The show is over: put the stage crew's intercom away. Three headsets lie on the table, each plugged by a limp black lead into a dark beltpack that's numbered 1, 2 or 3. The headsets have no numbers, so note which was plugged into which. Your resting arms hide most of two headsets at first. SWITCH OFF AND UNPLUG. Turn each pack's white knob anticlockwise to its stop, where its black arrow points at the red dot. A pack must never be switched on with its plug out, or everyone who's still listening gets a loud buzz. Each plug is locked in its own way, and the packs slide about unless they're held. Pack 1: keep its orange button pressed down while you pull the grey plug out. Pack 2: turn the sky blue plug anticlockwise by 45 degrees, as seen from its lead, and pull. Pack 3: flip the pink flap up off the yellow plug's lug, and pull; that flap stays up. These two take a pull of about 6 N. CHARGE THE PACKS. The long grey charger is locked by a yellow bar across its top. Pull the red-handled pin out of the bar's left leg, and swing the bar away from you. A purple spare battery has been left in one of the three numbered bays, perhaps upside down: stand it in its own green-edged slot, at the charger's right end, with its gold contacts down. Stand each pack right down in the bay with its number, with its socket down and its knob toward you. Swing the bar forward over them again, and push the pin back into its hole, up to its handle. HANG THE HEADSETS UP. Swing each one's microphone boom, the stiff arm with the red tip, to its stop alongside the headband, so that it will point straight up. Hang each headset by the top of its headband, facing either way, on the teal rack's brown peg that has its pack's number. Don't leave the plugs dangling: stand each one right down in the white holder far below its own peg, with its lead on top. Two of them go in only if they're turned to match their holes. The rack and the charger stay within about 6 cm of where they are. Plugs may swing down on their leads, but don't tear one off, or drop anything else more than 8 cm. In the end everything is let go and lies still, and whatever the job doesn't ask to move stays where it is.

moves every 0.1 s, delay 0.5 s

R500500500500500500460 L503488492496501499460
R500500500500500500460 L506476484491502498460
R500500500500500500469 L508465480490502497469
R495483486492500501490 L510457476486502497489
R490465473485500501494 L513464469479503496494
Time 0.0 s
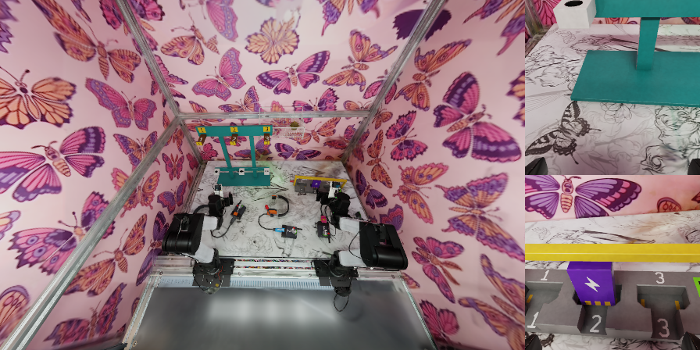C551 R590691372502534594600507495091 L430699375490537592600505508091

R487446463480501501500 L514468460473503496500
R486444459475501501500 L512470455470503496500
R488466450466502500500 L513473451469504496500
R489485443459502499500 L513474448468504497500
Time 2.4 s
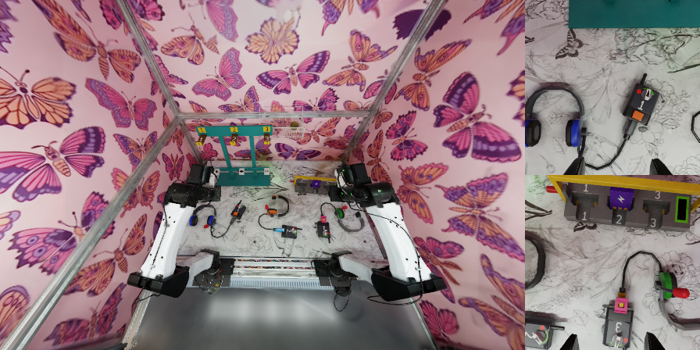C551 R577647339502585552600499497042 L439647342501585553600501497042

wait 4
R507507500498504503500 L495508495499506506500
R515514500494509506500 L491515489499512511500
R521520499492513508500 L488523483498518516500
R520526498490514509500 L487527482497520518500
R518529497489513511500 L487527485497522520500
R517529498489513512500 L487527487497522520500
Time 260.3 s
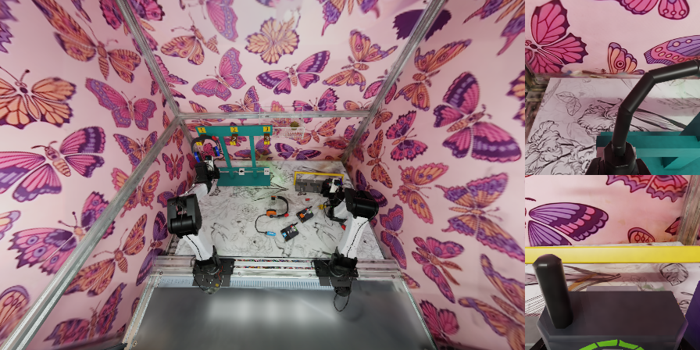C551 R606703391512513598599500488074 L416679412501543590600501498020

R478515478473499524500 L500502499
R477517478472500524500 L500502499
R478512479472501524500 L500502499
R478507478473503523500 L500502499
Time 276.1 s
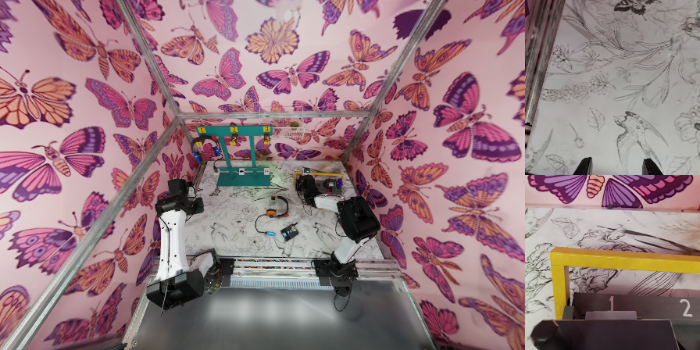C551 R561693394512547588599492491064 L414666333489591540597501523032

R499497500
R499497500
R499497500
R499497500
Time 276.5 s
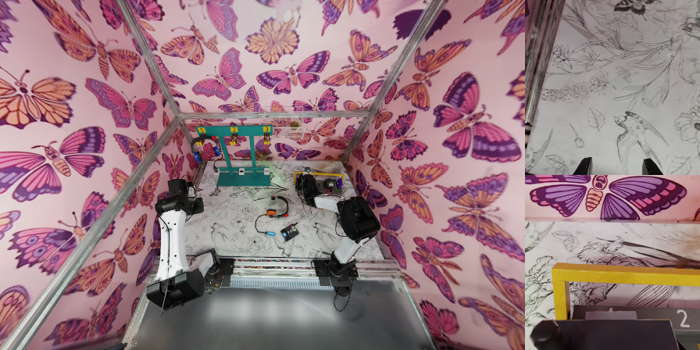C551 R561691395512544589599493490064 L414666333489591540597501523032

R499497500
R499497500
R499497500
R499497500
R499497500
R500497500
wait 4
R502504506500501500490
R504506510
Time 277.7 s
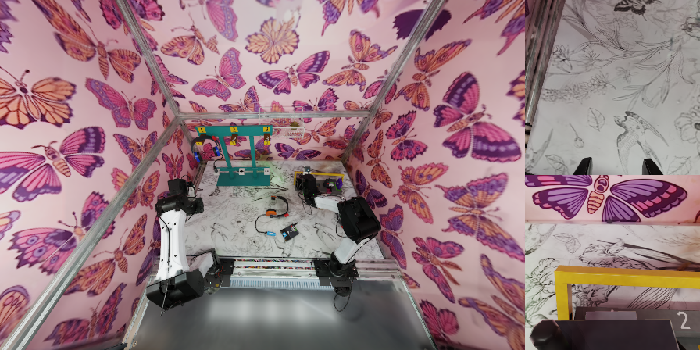C551 R561690395512543590599493490064 L414666333489591540597501523032

R505508513501501500490
R503509515
R500514512
R498515509
R497515508
R497512507
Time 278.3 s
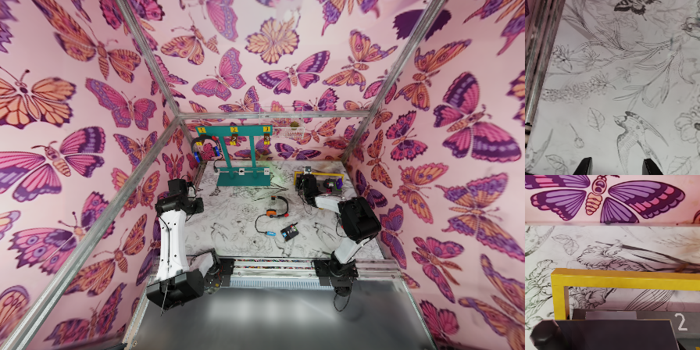C551 R563689396513542590599494489064 L414666333489591540597501523032

R498513507
R498513506
R498512506
R498511505
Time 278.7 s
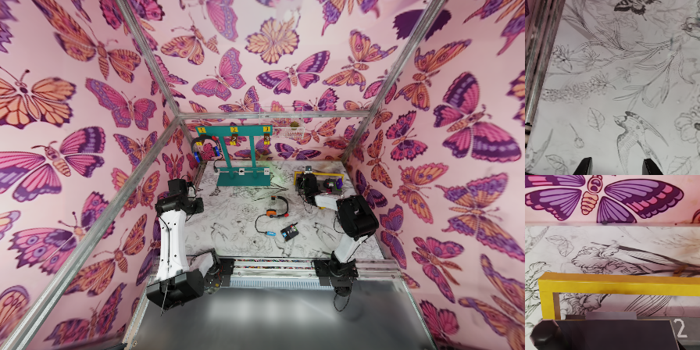C551 R564692398513543590599493489064 L414666333489591540597501523032

R498510504
R498509504
R499510504
R499509503
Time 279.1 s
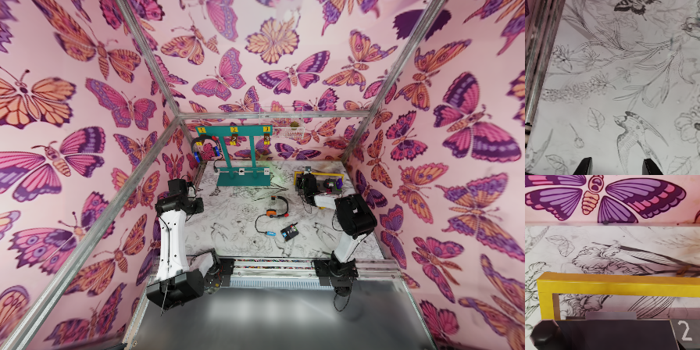C551 R563693399512542590599494489064 L414666333489591540597501523032

R499504503
hold
hold
hold
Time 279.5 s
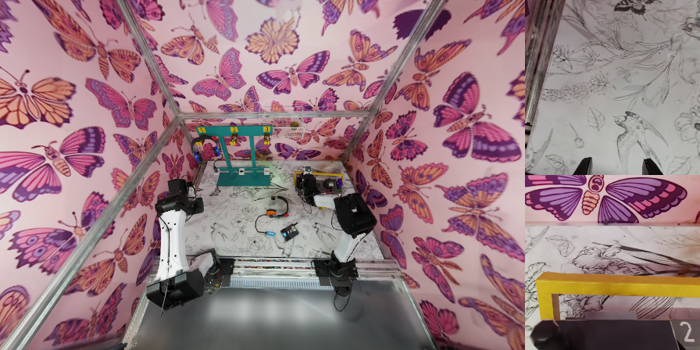C551 R563695399512542590599494489064 L414666333489591540597501523032

hold
hold
R497500501
R494500502
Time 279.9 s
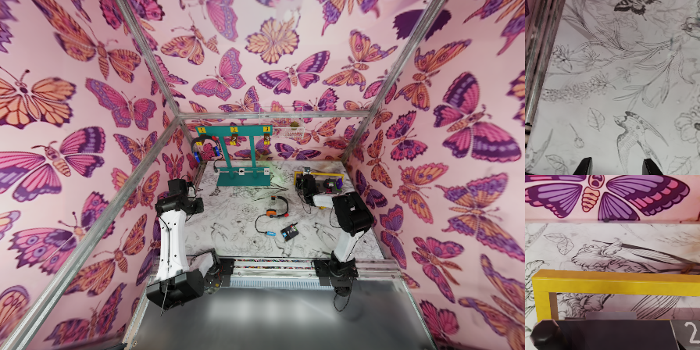C551 R563696400513542590599494489064 L414666333489591540597501523032

R493500503501500500490
R494501504
R493502504
R494500503
R496498503
R496499505
R496498505
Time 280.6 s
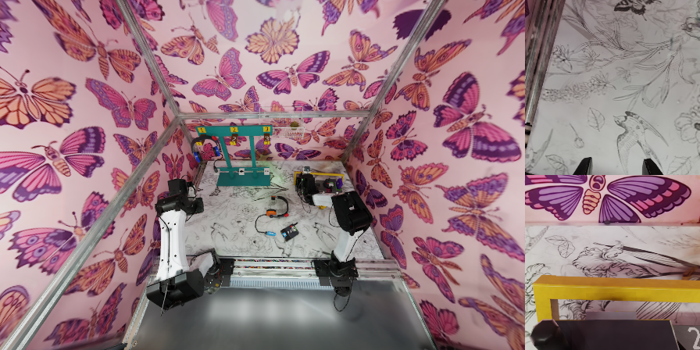C551 R563696401512542590599494489064 L414666333489591540597501523032

R496498504
R496498502
R496498502
R496499502
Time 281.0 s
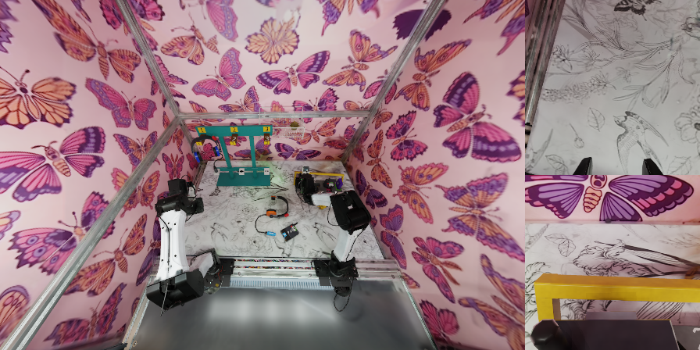C551 R562697402513542590599493489064 L414666333489591540597501523032

R496498502
R496499502
R496499501
R497499501
R497499500
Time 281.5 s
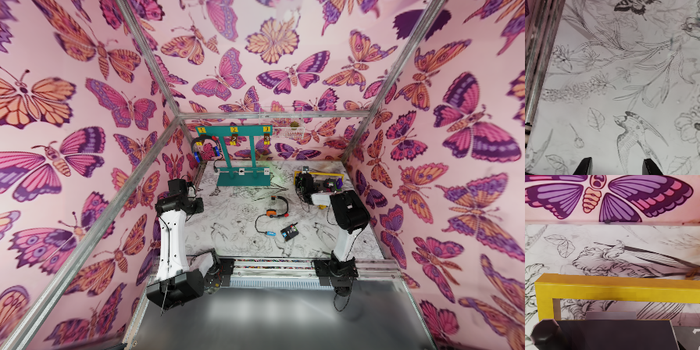C551 R562697403514542590599492489064 L414666333489591540597501523032

R497499500
R498499500
R498499500
R498499500
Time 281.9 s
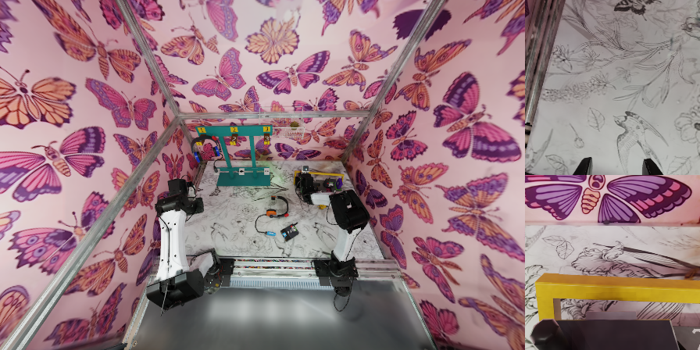C551 R562697403515542590599492488064 L414666333489591540597501523032

R498499500
R498499500
R498499500
R498499500
R498499500
R501500499502499503490
R503502498503499504490
R504504495506499505490
R505506492507499506490
R505507491508499505490
R505508490507499503490
R503509490506498501490
R502511490504498500490
R502512490503498498490
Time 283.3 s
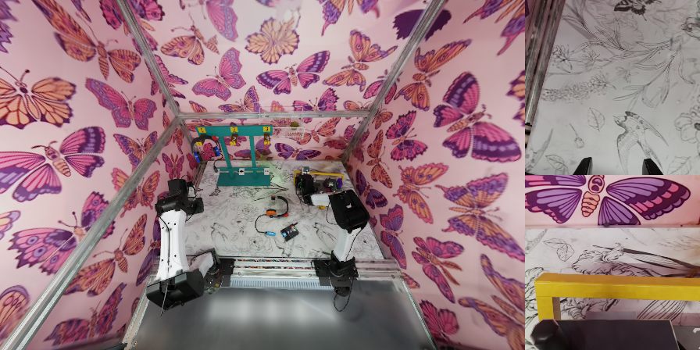C551 R562697402514537592599496487064 L414666333489591540597501523032

R502514490502498497490
R503515492499497496490
R504516493497497496490
R503516493495499496490
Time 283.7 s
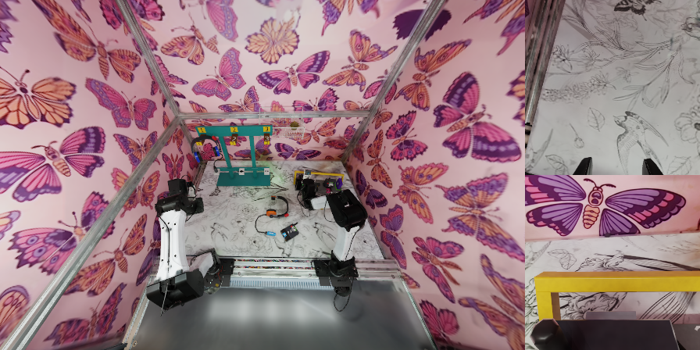C551 R563697401512528595599501487064 L414666333489591540597501523032

R502517492494501496490
R503516494495500496490
R504514495495499496490
R504510497497499496490
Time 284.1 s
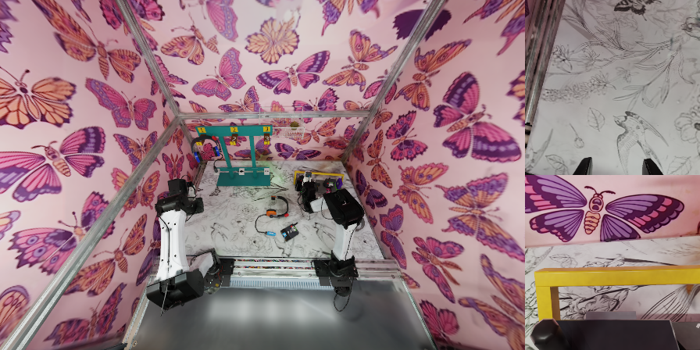C551 R563698400512524596599503487064 L414666333489591540597501523032

R503506499498499497490
R503506499498499497490
R503505499498499497490
R503505499497499497490
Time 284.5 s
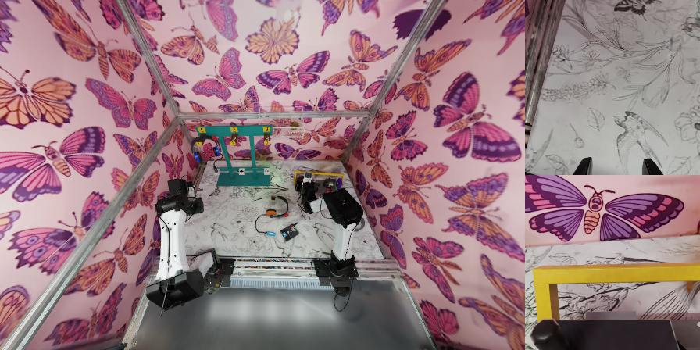C551 R563699400512524596599503487064 L414666333489591540597501523032

R503505499497499497490
R503505499497499497490
R503505499497499497490
R503505499497499497490
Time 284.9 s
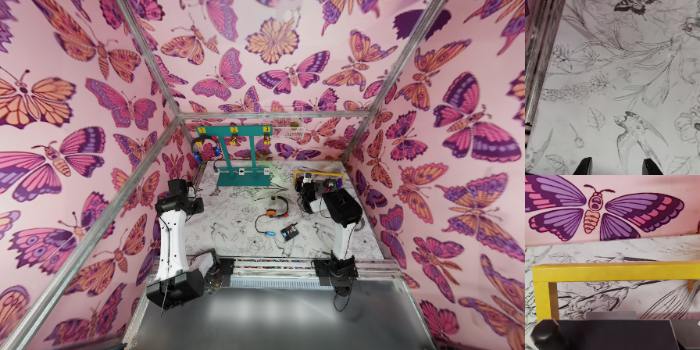C551 R563700400512523596599503487064 L414666333489591540597501523032

R503505499497499497490
R502505498498499498490
R501504498
R501504498
R501504498
R501504498
R501504498
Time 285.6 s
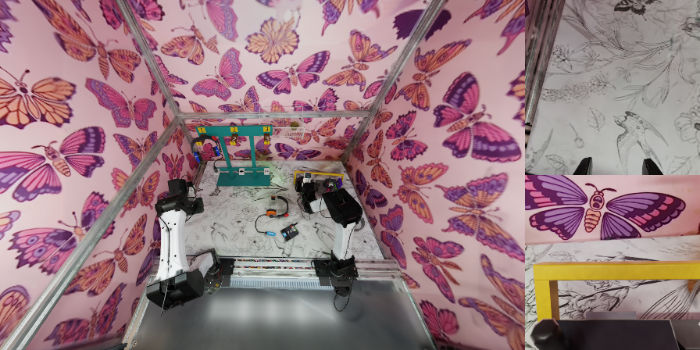C551 R563700400511524596599501488064 L414666333489591540597501523032

R501504498
R501504498
R501503498
R501503498
R501503498
R501503498
R501503498498500499514
R501503498498500499511
R501503499499500499508
R505502499499503499500
R506502499499504499500
R506502499499504499500
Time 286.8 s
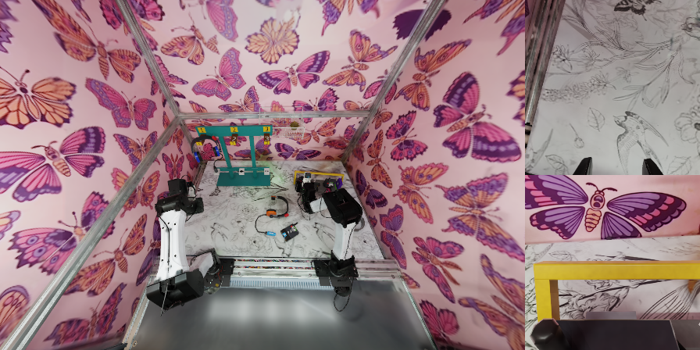C551 R563700400510524597599501489066 L414666333489591540597501523032

R503497485498503499500
R500491471497502498500
R498486461496501498500
R488474467494495496500
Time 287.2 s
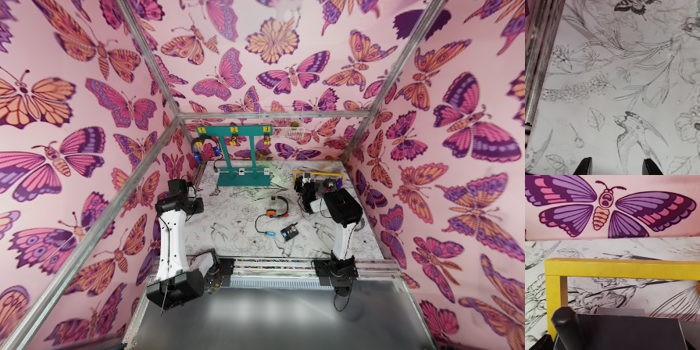C551 R561700400507524597600501492075 L414666333489591540597501523032

R483467475492490495500
R482474480488486492500
R480489480484483491500
R477504481481481490500
R474507481480480490500
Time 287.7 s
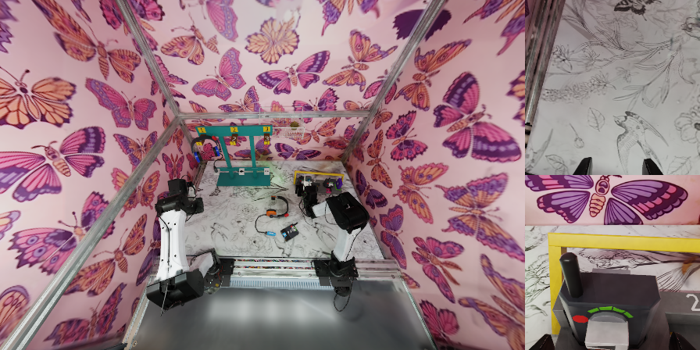C551 R561698389507530595600497493075 L414666333489591540597501523032

R473505480481480491500
R473500479482479492500
R473500479483479493500
R474501478483479494500
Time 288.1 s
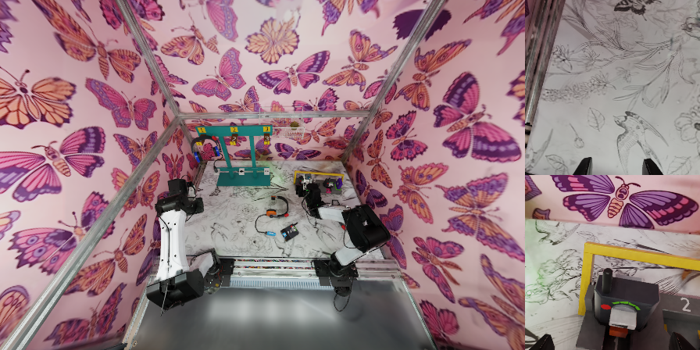C551 R557690384498540591599490507075 L414666333489591540597501523032

R473502477482479495500
R473502476482478496500
R473503475483478497500
R474507475483479498500
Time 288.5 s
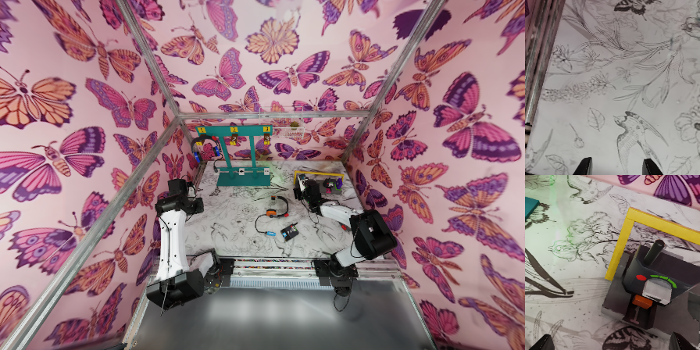C551 R551692378486558580595485527075 L414666333489591540597501523032

R479509480486484499500
R482512485489487500500
R485514489491490500500
R486512492493491500500
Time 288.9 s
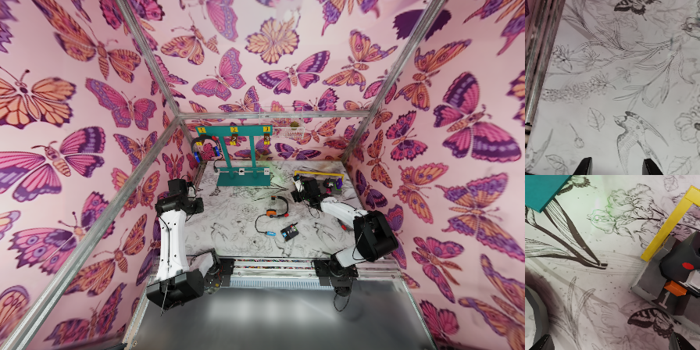C551 R545693372475572565587487547075 L414666333489591540597501523032

R486509495494492501500
R486505498496493502500
R486503499497494502500
R486503499497494502500
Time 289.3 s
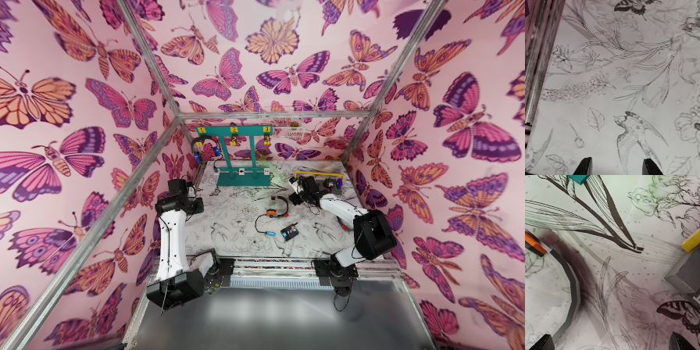C551 R541697366469580552580493559075 L414666333489591540597501523032

R487503499497494502500
R488502500498495502500
R489500502499496502500
R490498503499497502500
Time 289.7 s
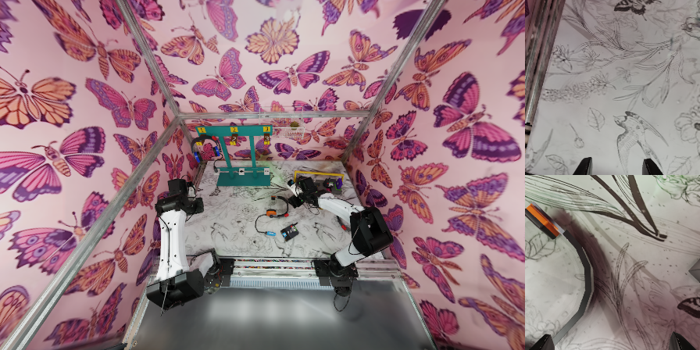C551 R540701364467583545577496564075 L414666333489591540597501523032

R490497503499498502500
R490497503
R491496503
R493497503
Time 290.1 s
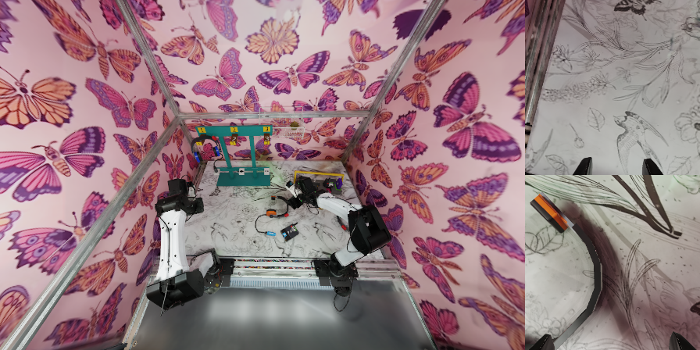C551 R539703363465584542575497566075 L414666333489591540597501523032

R496499501
R498500500
hold
hold
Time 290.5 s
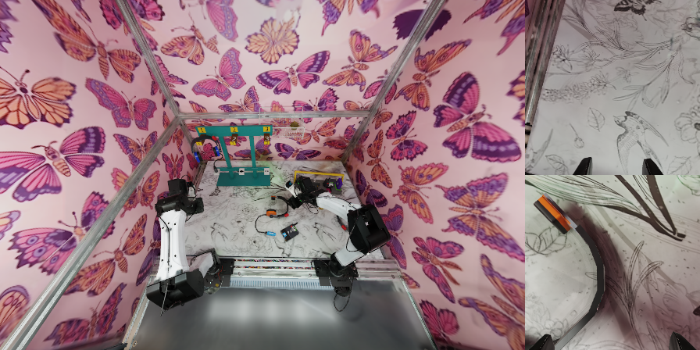C551 R537702363464584541574498567075 L414666333489591540597501523032

hold
hold
R500500501500500500460
R500500501500500500460
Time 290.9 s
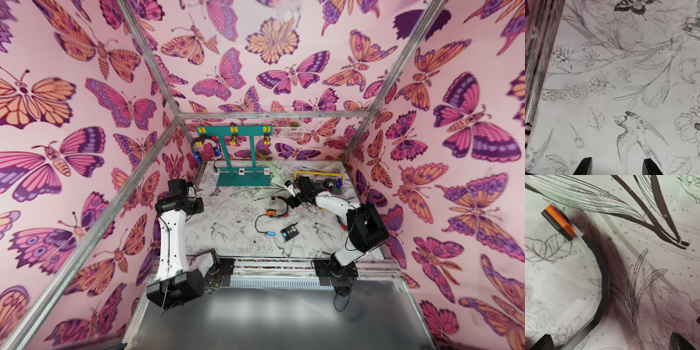C551 R536702363463583541573499568075 L414666333489591540597501523032

R500500501500500500478
hold
hold
hold
R493510505
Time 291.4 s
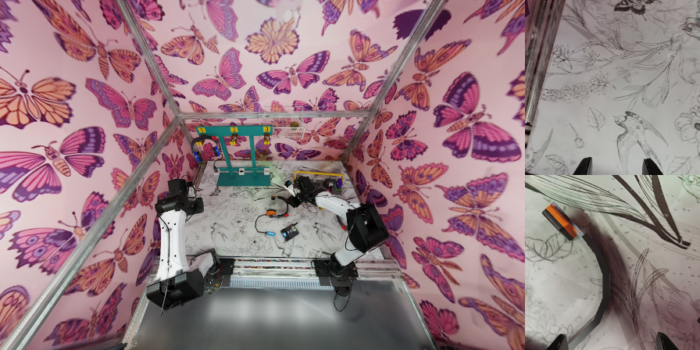C551 R536702364463584541573499568036 L414666333489591540597501523032

R488518508
R484523510
R485519512
R490508513504501501500
R492504515505501502500
R494503514505502501500
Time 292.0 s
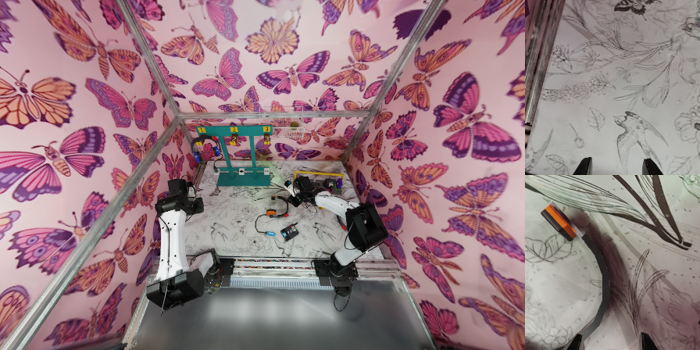C551 R535705364463584539573500569035 L414666333489591540597501523032

R494505512504502501500
R495506510503502500500
R496505510503502500500
R496505510503502500500
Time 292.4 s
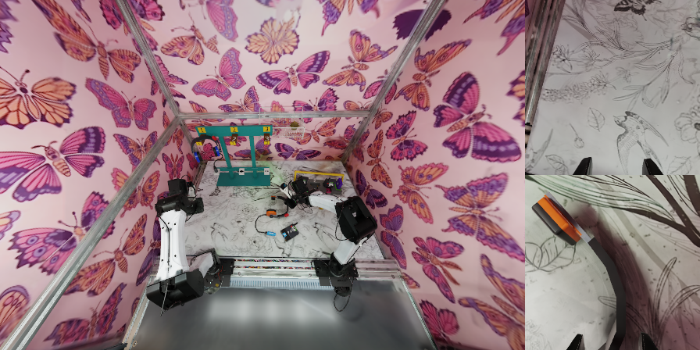C551 R531711365463585537572501570035 L414666333489591540597501523032

R496505510503502500500
R497503508503501500500
R499501507503501500500
R500499506503502500500
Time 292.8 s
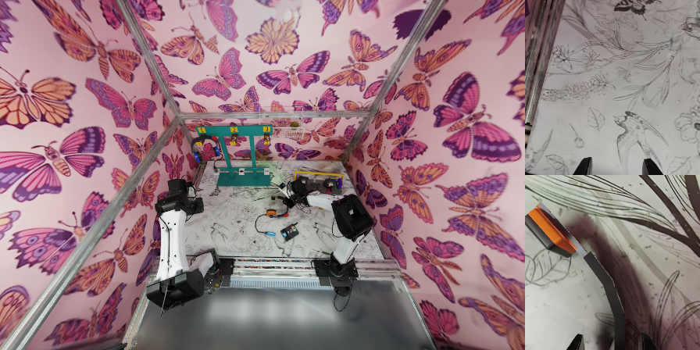C551 R530714367462584538572501570035 L414666333489591540597501523032

R500498506503502500500
R500499505503502500500
R500499505
R501500503
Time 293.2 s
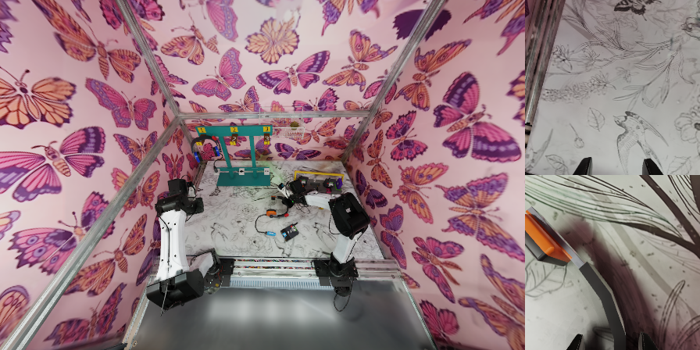C551 R529716368462584538572501570035 L414666333489591540597501523032

R501501502
R501502500
R501502498
R501503498
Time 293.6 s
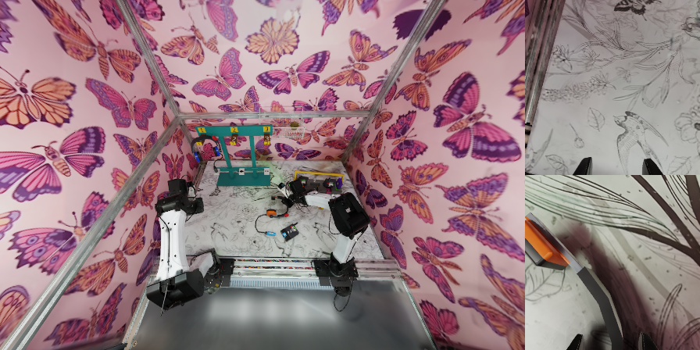C551 R528715369462583540572500569035 L414666333489591540597501523032

R501503497
R501503497
R501503497
R501502497
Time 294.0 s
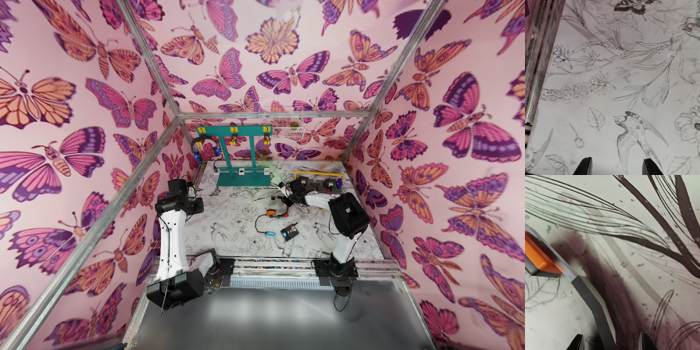C551 R528715370462583542573499568035 L414666333489591540597501523032

R501502498
hold
hold
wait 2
R500500500500499500465
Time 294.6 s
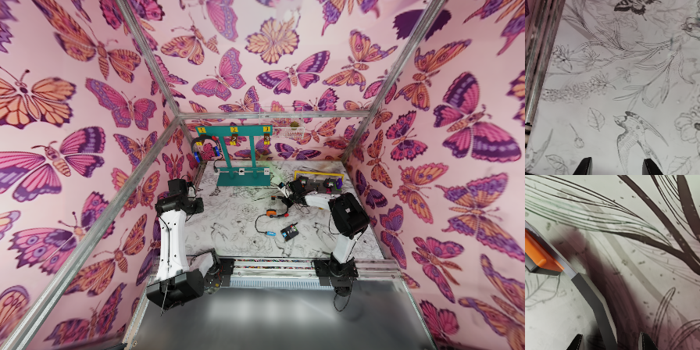C551 R529715370463583541573499568035 L414666333489591540597501523032

R500500500500499500465
R501500500499500500485
R502501498499499499491
R502502498499499499491
R502502498499499499491
R501479498
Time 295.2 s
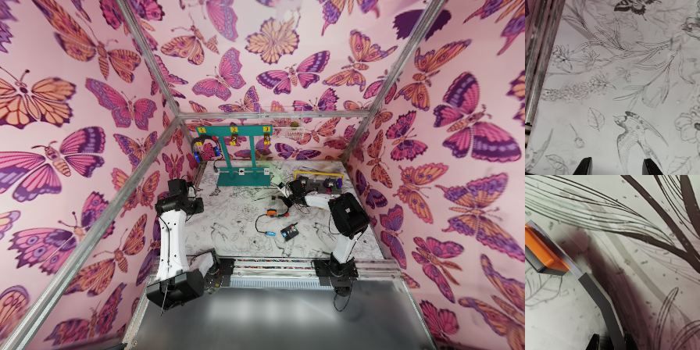C551 R528715370462582542573499568010 L414666333489591540597501523032

R500456497
R484443499499492499491
R465431504502486501491
R452439507504481503491
R451458501502479503491
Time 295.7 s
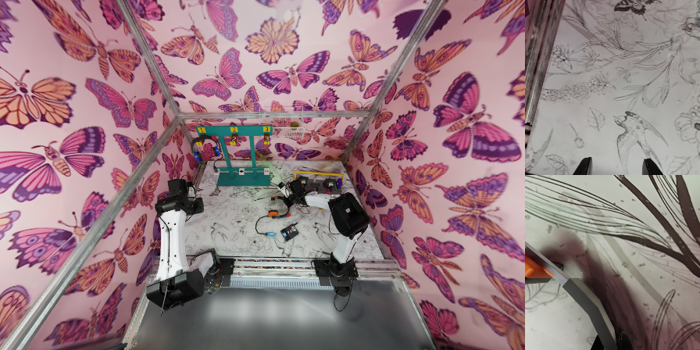C551 R528715370462583542573499568010 L414666333489591540597501523032

R458481496498480501491
R460500494496480499491
R458503496497480500491
R455500498499480501491
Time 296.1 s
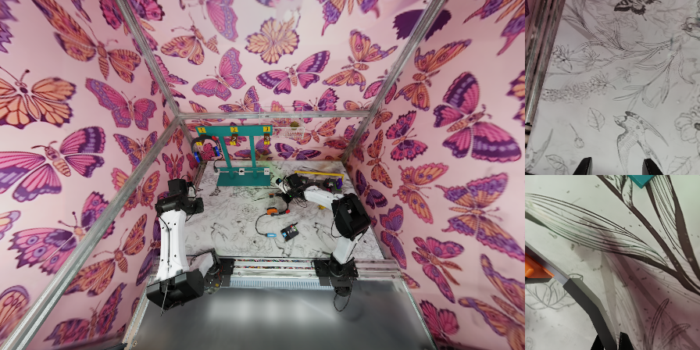C551 R520699373460583539567497574010 L414666333489591540597501523032

R455502500500481503491
R456505501501481504491
R459508501501482504491
R470503500501486504491
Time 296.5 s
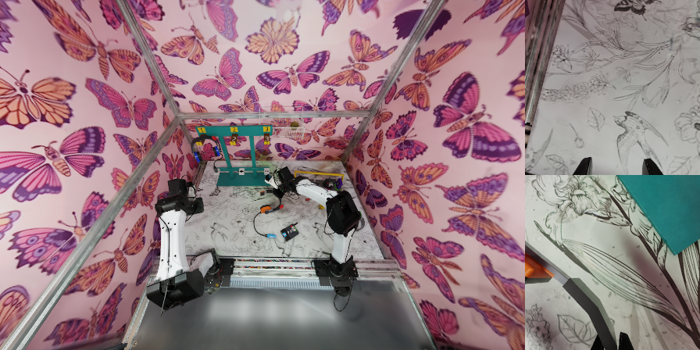C551 R508699373456585530553498585010 L414666333489591540597501523032

R475503499501488504491
R479501500501490504491
R478501502501491504491
R480502501501491504491
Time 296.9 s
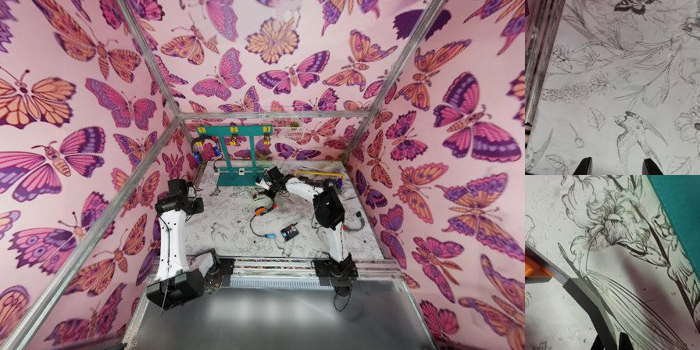C551 R495705375452585522538498592010 L414666333489591540597501523032

R484497500501493504491
R488495500501494505491
R490493502501496505491
R490494502501496506491
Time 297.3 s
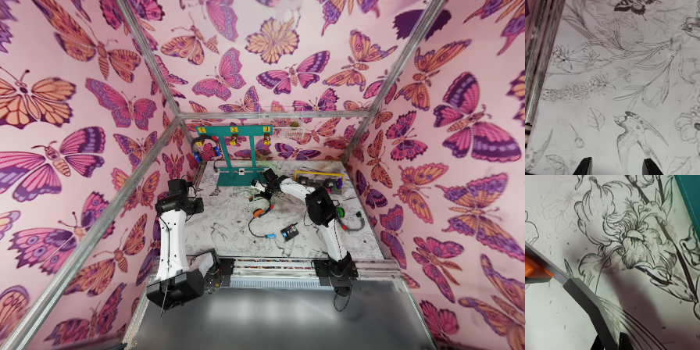C551 R490711375450585518531498595010 L414666333489591540597501523032

R491497502501496505491
R491499502501497505491
R492501501501497504491
R493501500500497504491
